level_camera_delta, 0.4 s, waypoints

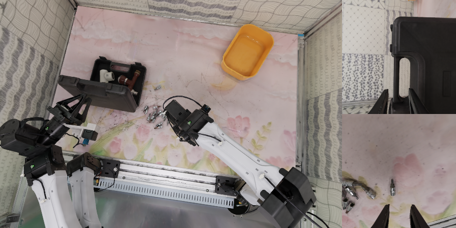R 65 680 40, 1 100 -1, 78 -2 -63, 27. L -277 518 136, 58 15 80, -1 98 -18, 31. Camera 738, 0 99 17, 100 0 0

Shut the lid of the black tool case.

R499499502501500500499 L495495502505496503499
